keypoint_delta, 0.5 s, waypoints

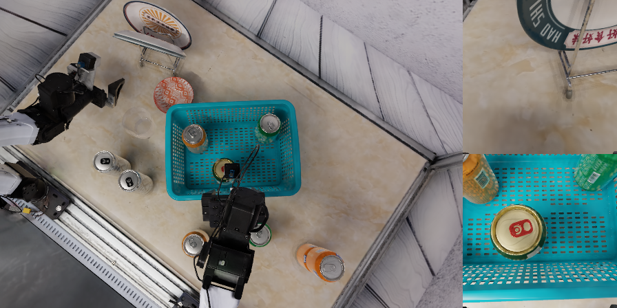R 3 772 48, 1 82 57, 100 -2 1, 84. L -360 876 395, 41 48 77, 87 6 -50, 88. Camera 960, 0 98 18, 100 0 0

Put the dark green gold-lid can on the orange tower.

R486522517487499495495501505 L500500500500500500500500500
